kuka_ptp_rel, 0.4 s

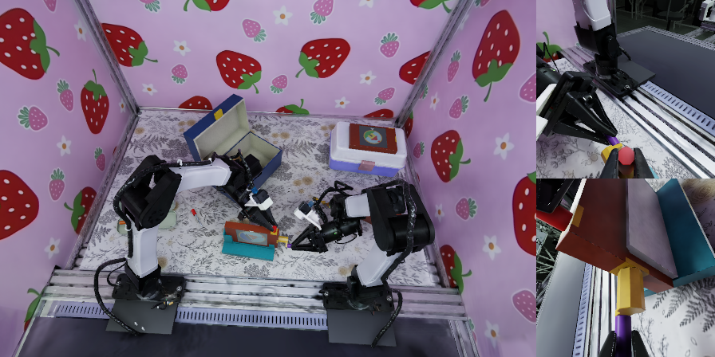R joints 11 95 31 -44 -68 -58, 130 -121 67, -29 89 -36, 69 -8 -72, 12. L joints -41 112 73 -50 74 89, 156 -47 145, -64 -72 -27, -75 66 0, 11. Camera -194 -42 911, 56 1 -83, 4 -100 1

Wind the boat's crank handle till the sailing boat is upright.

R: PTP_REL {A1 -1.49, A2 -3.67, A3 2.90, A4 -4.38, A5 0.68, A6 -1.83}
R: GRIP(8.7)
L: PTP_REL {A1 -0.02, A2 0.00, A3 0.03, A4 -0.09, A5 -0.03, A6 -0.04}
L: GRIP(0.0)
